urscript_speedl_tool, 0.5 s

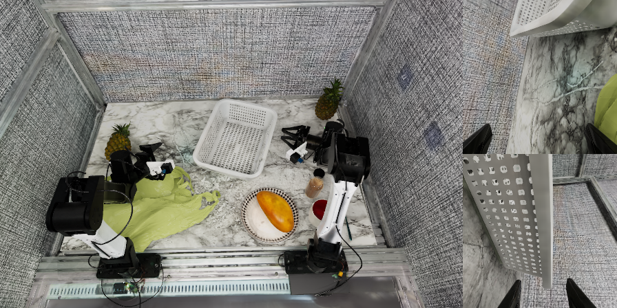R 202 861 655, -90 8 43, -5 -99 10, 45. L -271 858 557, 52 35 78, 19 84 -50, 92. Camera 961, -1 84 55, 100 1 0

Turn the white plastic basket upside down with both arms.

speedl(in_tool([0.001, 0.001, 0.000, 0.00, 0.01, -0.01]), a=5) # right
rq_move(135) # right
speedl(in_tool([0.091, 0.048, 0.030, 0.08, 0.54, 0.64]), a=5) # left
rq_move(0) # left
